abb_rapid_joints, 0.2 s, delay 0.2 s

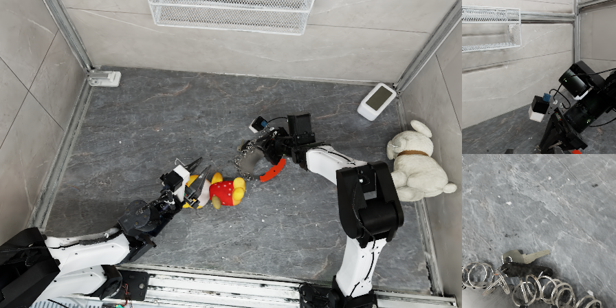R joints 18 117 68 0 -31 -34, 442 -74 53, 38 66 -64, 89 -46 6, 15. L joints -46 71 12 71 -10 8, 262 72 242, 79 -58 18, -58 -81 -9, 27. Camera -47 -12 924, 46 2 -89, 8 -100 1
T_ROB_R: MoveAbsJ [18.3,116.5,67.8,0.1,-30.9,-34.4], vmax, fine, tool0;
T_ROB_R: g_MoveTo 15.4;
T_ROB_L: MoveAbsJ [-46.1,71.1,12.1,70.5,-9.6,8.2], vmax, fine, tool0;
T_ROB_L: g_MoveTo 27.2;

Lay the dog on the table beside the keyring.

T_ROB_R: MoveAbsJ [17.6,116.6,66.0,-4.1,-31.4,-35.7], vmax, fine, tool0;
T_ROB_R: g_MoveTo 15.6;
T_ROB_L: MoveAbsJ [-45.5,68.1,13.1,63.4,-7.9,8.6], vmax, fine, tool0;
T_ROB_L: g_MoveTo 33.7;
